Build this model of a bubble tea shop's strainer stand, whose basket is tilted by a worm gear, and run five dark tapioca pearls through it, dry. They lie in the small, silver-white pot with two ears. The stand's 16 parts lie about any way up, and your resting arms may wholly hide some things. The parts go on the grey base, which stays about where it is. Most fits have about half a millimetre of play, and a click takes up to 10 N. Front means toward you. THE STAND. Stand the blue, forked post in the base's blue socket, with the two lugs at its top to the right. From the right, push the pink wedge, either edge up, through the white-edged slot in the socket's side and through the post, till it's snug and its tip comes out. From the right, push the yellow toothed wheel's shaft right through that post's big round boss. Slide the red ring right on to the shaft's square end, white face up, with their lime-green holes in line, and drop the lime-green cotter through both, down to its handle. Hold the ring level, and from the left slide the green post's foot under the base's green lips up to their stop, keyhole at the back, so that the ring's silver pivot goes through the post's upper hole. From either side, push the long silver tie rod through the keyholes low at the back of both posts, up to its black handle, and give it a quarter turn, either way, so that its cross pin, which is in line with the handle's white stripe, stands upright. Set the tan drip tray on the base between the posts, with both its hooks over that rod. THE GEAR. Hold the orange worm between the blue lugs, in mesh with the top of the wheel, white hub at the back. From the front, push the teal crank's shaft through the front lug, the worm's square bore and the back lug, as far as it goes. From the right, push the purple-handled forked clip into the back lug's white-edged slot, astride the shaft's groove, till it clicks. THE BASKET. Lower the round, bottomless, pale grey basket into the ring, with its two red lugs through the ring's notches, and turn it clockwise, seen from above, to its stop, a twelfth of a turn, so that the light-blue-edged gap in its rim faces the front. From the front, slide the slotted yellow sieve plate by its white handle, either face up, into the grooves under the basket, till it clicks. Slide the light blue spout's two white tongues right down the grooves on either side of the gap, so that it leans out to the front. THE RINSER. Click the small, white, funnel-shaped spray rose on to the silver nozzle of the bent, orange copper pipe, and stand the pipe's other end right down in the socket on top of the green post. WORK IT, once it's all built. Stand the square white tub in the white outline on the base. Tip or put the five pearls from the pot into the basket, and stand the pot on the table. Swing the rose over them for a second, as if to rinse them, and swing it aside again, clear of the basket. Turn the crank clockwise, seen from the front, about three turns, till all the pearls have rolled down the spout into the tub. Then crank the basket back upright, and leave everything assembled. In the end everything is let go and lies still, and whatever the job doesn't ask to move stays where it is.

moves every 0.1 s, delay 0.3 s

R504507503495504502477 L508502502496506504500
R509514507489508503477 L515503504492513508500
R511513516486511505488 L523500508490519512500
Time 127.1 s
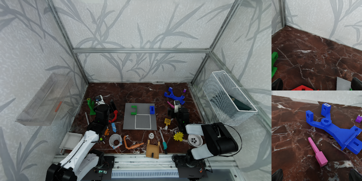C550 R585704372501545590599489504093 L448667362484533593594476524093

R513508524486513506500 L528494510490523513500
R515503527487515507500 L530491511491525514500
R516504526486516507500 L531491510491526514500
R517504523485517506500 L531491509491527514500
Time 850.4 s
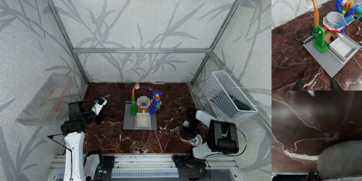C550 R601715310498592461600500496007 L458653337555555563575501434037

R497454508506510494494
R495453518510513491494
R492452526515516490494
R491454529517517491494
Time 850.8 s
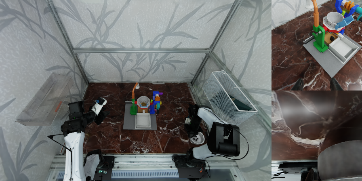C550 R601705312498592461600499493007 L458653337555555563575501434037

R489456530519519492493
R487456533520520494493
R484456536521521496494
R482456538522522498494
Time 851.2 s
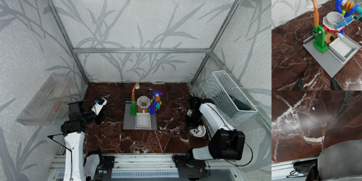C550 R598690322503597477598493480007 L458653337555555563575501434037

R480457539522522501494
R478458539521522503494
R475458539521522505494
R472458539521522507494
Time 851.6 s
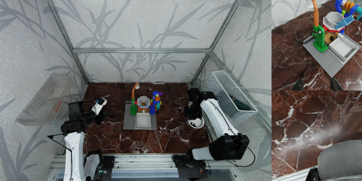C550 R593676334504600499593496462007 L458653337555555563575501434037

R470456537521521510494
R469454537521522512494
R467453534521521514494
R465452533520520516494
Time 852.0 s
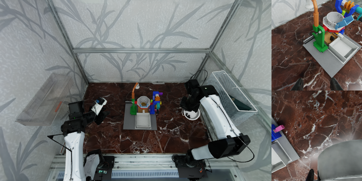C550 R584662345501598519584510447007 L458653337555555563575501434037

R464453532519519518494
R464454532519519519494
R461458532517517521494
R459459533516516522494
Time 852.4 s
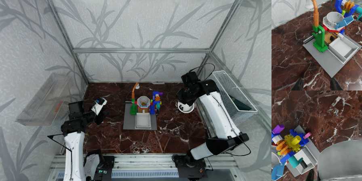C550 R573648353493593536572530437007 L458653337555555563575501434037

R459463535515515521494
R459467535514513521494
R469475529512510517494
R469478531511509516494
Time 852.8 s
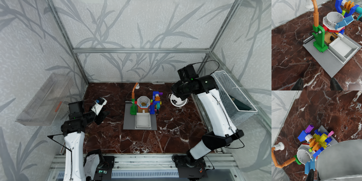C550 R562637360484586549556549433007 L458653337555555563575501434037

R466479533511508516494
R469480530511506513494
R467486532509505513494
R467489535509506513494
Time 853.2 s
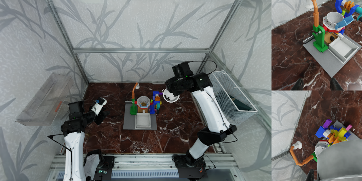C550 R552633366478581555542559431007 L458653337555555563575501434037

R468488534509505513494
R465494535509504512494
R464496536508504512494
R461497538508504513494
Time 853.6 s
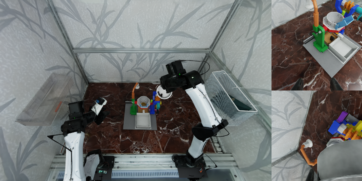C550 R545632372474578557534563430007 L458653337555555563575501434037

R469493531509504511494
R469497529508503511494
R467498528508503511494
R462504532507503511494
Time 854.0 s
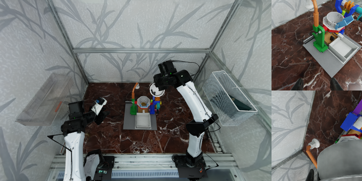C550 R534638381471576558527565429007 L458653337555555563575501434037

R467504528506502509494
R470503526506502509494
R474498523507502509494
R475494523508501509494
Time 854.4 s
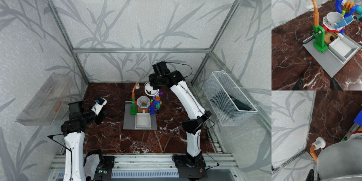C550 R526643387468575558522566428007 L458653337555555563575501434037

R475495522508501509494
R477496521508501508494
R482493517507501507494
R486494515507500506494
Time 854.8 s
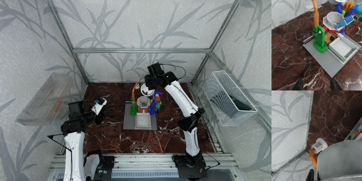C550 R521648391467575558519565426007 L458653337555555563575501434037

R490496514506500504494
R492496513506500503494
R494499513505500502494
R494502513505500502494
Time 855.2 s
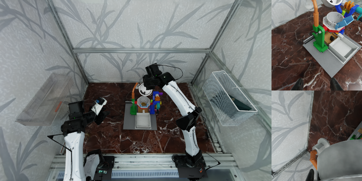C550 R518650393465574558517566427007 L458653337555555563575501434037

R495504514505500501494
R494502513505500502494
R495495512506500502494
R494493512507500503494
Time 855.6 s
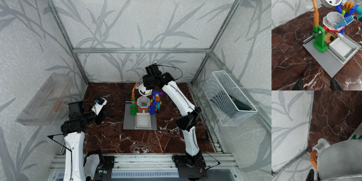C550 R518651393466574558517565426007 L458653337555555563575501434037

R494493512507499503494
R494493512507500503494
R495491511507500503494
R495490509506500503494
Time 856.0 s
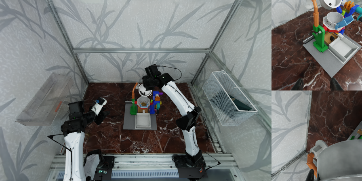C550 R517653394466575557518565426007 L458653337555555563575501434037

R497491507505500502494
R498492505504500501494
R499495503
R500496502
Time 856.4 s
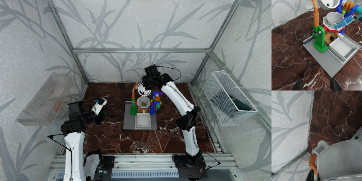C550 R516653395465573558517566427007 L458653337555555563575501434037

R501497501
R502498500
R501498500
R501498500
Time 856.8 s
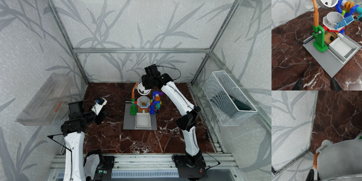C550 R516652396464571561517569429007 L458653337555555563575501434037

hold
hold
hold
hold
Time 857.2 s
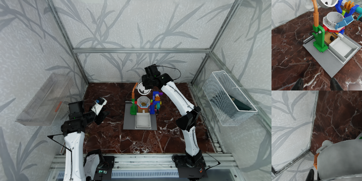C550 R516651397464571561516569430007 L458653337555555563575501434037

hold
R499493501508500501494
R497484504516501502494
R498478500524502503494
R496462496532501505494
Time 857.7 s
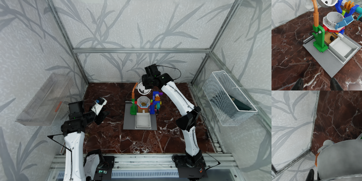C550 R516651397464570562516570430007 L458653337555555563575501434037

R496453490537501507494
R497449489539501508494
R499455488540502507494
R500462485539502506494
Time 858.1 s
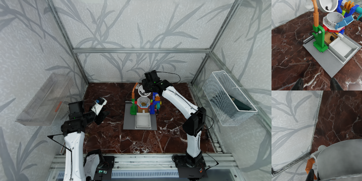C550 R517656394467563570519577440007 L458653337555555563575501434037

R500468483537502506494
R501467481536502506494
R502469481534502506494
R503471480532501506494
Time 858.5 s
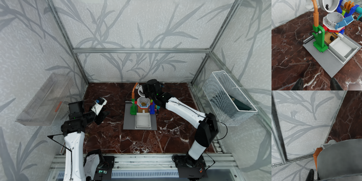C550 R517652389465541584518591463007 L458653337555555563575501434037

R503475482526501505494
R503478484521500505494
R503478485518500504494
R503479485517500504494
